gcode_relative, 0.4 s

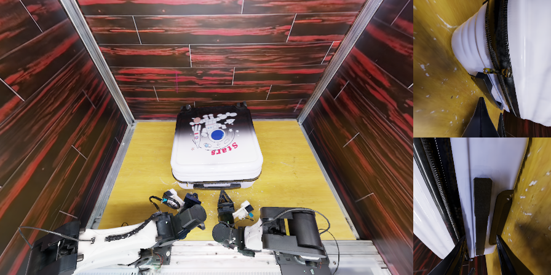R 206 -10 72, 99 9 -11, -11 -4 -99, 51. L 200 111 94, 82 -22 -54, 44 -37 82, 0. Camera -46 58 797, 63 0 -78, 0 -100 -1

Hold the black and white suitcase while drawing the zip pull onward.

T1 G91 G1 X0.1 Y-0.9 Z0.7 A0.1 B-0.2 C-0.3 S51.7
T2 G91 G1 X-3.2 Y15.8 Z-27.9 A-1.4 B-1.4 C2.0 S0.0
